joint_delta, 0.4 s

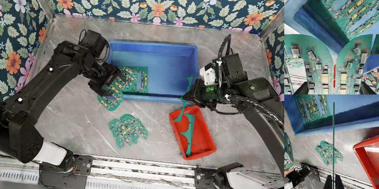R joints 22 75 72 -60 -26 43, 249 -123 212, 18 54 -82, -19 -80 -57, 2. L joints -17 92 78 -65 27 -75, 287 138 161, 2 -46 -89, 81 -51 28, 68. Camera -10 16 824, 38 2 -92, 10 -99 2

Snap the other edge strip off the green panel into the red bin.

R512466422440579453498 L562421425488437669496
